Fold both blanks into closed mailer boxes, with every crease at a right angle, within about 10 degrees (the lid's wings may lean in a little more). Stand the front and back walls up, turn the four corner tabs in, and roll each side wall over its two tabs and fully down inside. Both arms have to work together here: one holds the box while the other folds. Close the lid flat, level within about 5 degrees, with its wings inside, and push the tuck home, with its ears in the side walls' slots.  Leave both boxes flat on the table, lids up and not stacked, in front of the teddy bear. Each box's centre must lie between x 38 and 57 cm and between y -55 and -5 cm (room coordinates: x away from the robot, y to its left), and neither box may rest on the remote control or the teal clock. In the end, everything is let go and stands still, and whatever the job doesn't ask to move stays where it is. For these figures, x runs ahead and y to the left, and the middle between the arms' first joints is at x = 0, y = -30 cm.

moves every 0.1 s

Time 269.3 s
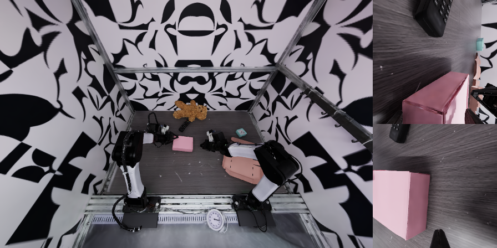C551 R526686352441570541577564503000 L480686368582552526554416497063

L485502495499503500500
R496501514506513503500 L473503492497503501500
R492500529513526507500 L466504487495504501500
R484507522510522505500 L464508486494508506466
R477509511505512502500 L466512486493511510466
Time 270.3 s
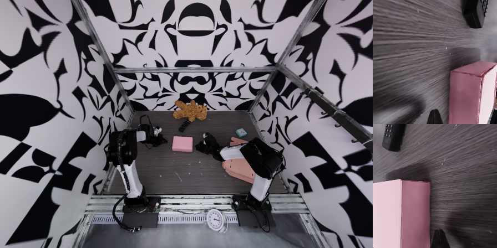C551 R518692354447567552576565495000 L463692365573564524566425496000

R495491509503502502500 L507494495502499505500
R495491508503502502500 L502495496501499504500
R495492508503502501500 L500496496500499503500
R496493507503502501500 L501495495
R497496504 L501495494
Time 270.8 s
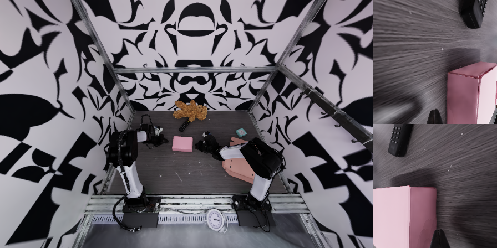C551 R517690356447565554575566495000 L464692365572565525568427495000

R499498502 L501495495
L502497496
L501500497
L501503496
L500502497
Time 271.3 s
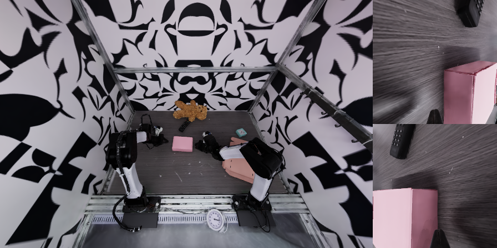C551 R517690357447564555575566495000 L464690364571566525569428495000

L500501498
hold
hold
hold
R496500499 L517498498501497500500
R493499499499502500500 L533496495502494499500
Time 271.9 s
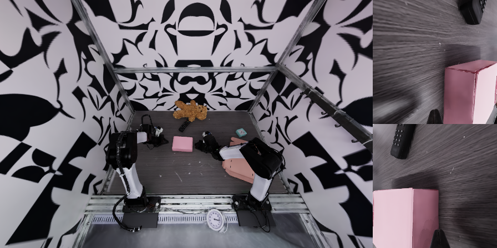C551 R516690357447564555575566495000 L467691362570567525569428497000

R487500499 L537497491502497500500
R485502499 L531496496503499500500
R484506499498502498500 L504496504504500500500
R476506495 L490498501503502498500
R466505493497498500500 L480497498502504497500
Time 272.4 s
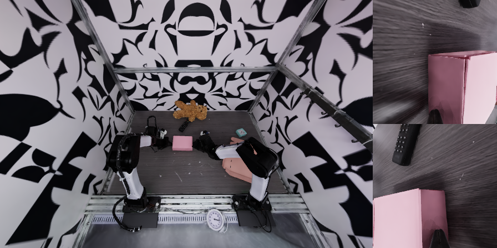C551 R513690359452564560576565492000 L473692359568569525571430498000

R459504490496497500500 L474497496501505497500
R453504492496496500500 L470496498501506496500
R451504494496496500500 L468494502501506495500
R451505501496496500500 L466494510501506493500
R452505506496497499500 L467497513499506492500
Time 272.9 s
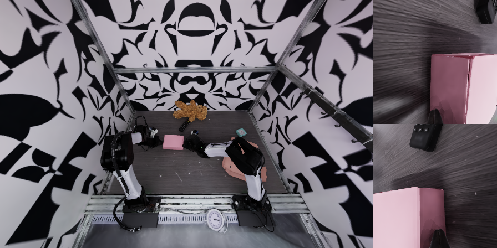C551 R494691361451565558576564493000 L453691362565571527574433499000

R455505514496496499500 L471500521498505492500
R459505520496496499500 L475500526497504491500
R468505528496496499500 L484500533497504491500
R474505533496496499500 L491500537497503491500
R483504536496496499500 L500501538497503491500
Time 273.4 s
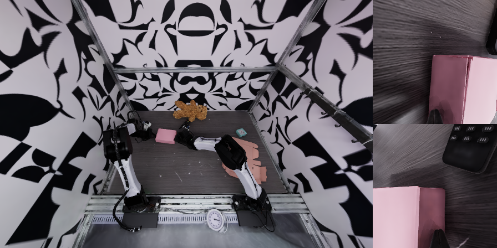C551 R479691376451565558576564492000 L439690379564571528574433498000

R489503537497495500500 L505502537496503490500
R493503533497495500500 L509504534496503490500
R496503531497495499500 L512505532495503491500
R498501528498496500500 L514505528497503492500
R498499526499497501500 L515504527498503493500
